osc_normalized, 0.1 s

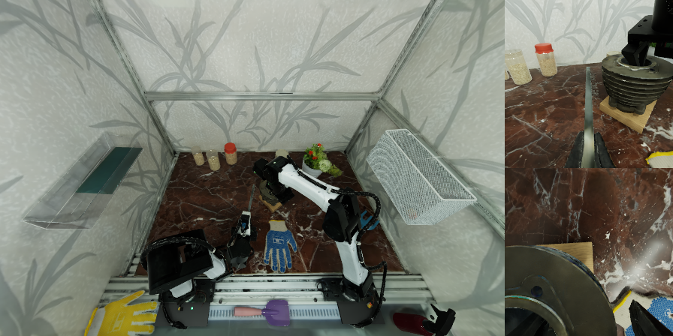R 350 -76 121, 18 -29 -94, -82 -57 2, 73. L 250 78 120, 98 -17 -11, -18 -98 -1, 8. Camera -50 61 798, 64 0 -77, -1 -100 0

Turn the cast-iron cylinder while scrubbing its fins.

[0.004, -0.007, 0.007, -0.003, 0.000, 0.021, -0.57, 0.000, 0.000, 0.000, 0.000, 0.000, 0.000, 1.00]
